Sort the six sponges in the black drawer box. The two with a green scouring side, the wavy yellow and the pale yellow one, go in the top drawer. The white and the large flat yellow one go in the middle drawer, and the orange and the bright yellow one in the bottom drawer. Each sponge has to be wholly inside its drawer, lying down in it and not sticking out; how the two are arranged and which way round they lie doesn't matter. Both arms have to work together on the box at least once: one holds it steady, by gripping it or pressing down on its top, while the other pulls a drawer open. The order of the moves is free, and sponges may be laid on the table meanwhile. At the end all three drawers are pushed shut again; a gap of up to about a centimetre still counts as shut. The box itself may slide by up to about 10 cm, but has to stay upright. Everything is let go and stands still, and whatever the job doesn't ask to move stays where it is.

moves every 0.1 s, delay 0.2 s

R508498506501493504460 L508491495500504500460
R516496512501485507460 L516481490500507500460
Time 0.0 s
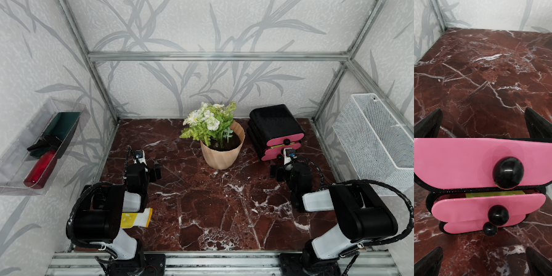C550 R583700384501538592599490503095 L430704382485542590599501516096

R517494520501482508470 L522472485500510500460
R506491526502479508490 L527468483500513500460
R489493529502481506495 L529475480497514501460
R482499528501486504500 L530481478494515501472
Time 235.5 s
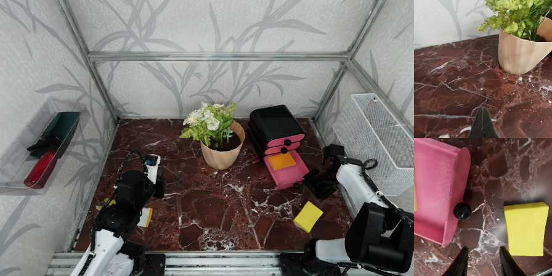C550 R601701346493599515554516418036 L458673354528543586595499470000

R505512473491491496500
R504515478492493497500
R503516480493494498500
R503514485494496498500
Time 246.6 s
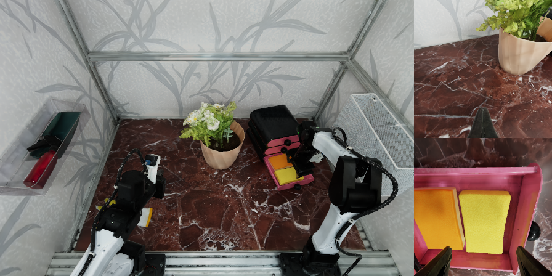C550 R595704374498600505524506403075 L458673354528543586595499470000

R502489492505499503500
R502487494507499503500
R502485497508499503500
R501486499508498503500
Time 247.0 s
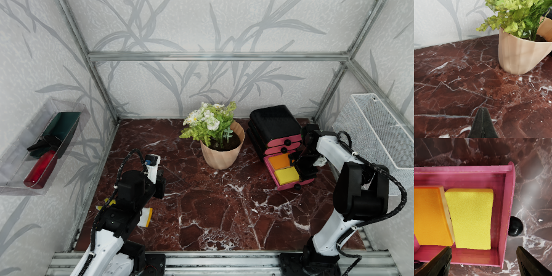C550 R596702369498600506523506403075 L458673354528543586595499470000

R500488502507498502500
R500491503506498502500
R500492504505499502500
R500492504505499502500
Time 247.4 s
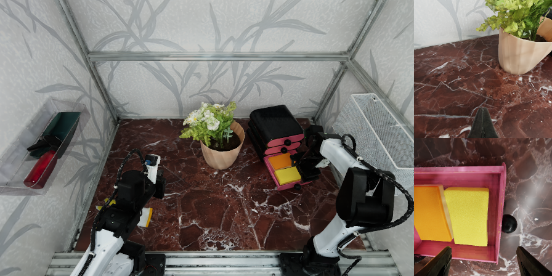C550 R596701367497600509523510403075 L458673354528543586595499470000

R500491504505499502500
R500491504504499502500
R500492503504499502500
R499495502
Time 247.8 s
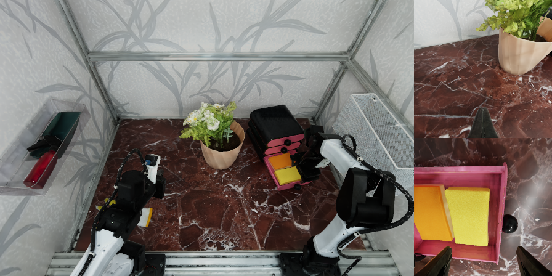C550 R596700367497599510524511403075 L458673354528543586595499470000

R499497502
hold
hold
hold
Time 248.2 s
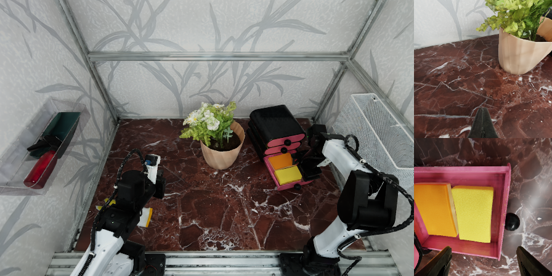C550 R596699368495599513524514404075 L458673354528543586595499470000

hold
R504503488503500500460
R507505476506500501460
R509505466509500502460
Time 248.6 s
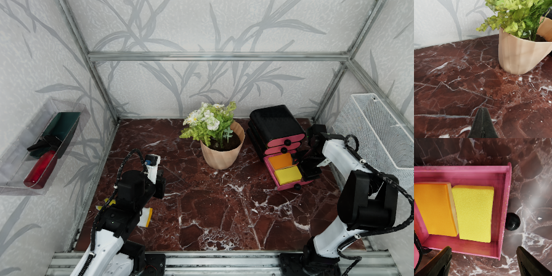C550 R596699368495599514524515404065 L458673354528543586595499470000

R510502469512500502464
R508505474513499502473
R507510477513498502500
R504521487513497503500
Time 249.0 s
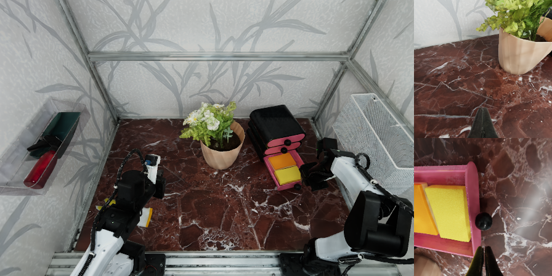C550 R599701355493598520522521405002 L458673354528543586595499470000

R502529497513497503500
R499531511512497502500
R498529521513497502500
R496515536511498501500
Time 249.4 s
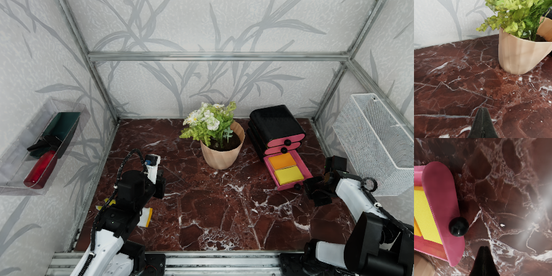C550 R601709346491595529521531407000 L458673354528543586595499470000

R494507544509499500500
R492500552508500500500
R491494558509501500500
R493493557509502501500
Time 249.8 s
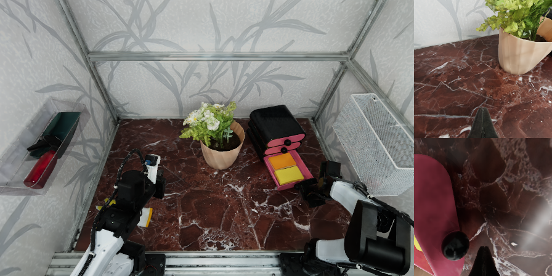C550 R599716352488593535523536410000 L458673354528543586595499470000

R493493557510503501500
R492493558510503501500
R491494556509502501500
R491494558509502500500
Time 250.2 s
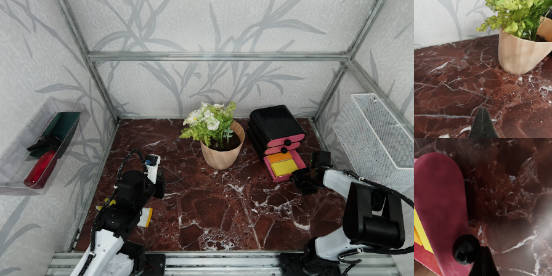C550 R596716366487591539523541412000 L458673354528543586595499470000

R490494558509502500500
R491495555509502500500
R492495549508503500500
R493496543507503500500
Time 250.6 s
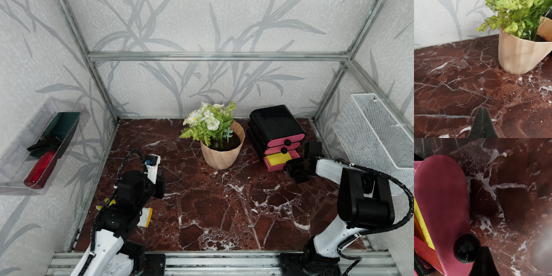C550 R593715378486589542523545413000 L458673354528543586595499470000

R494496539505502500500
R494497537504502500500
R496498528503502500500
R497500518
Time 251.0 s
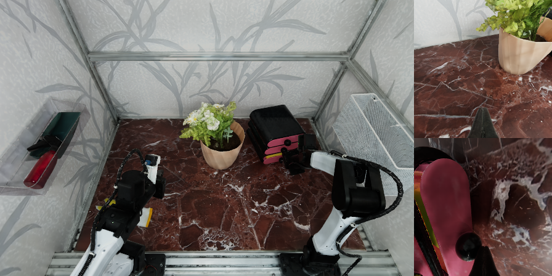C550 R591715390485587547522549416000 L458673354528543586595499470000

R501498500
R504494488
R507490475
R508484468501501499500
